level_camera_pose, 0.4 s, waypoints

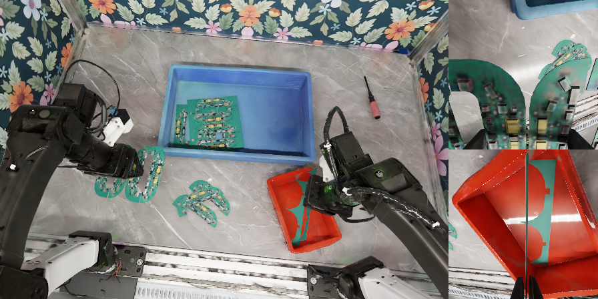R 216 700 157, -23 97 5, 94 24 -25, 2. L -213 659 221, 35 94 -1, 92 -34 -21, 68. Camera 824, 2 92 38, 100 -2 0
R554675289477597505594524475002 L447665305535594499592466479068

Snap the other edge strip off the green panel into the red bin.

R554675289477597505594524475000 L428688306508600504600492503064
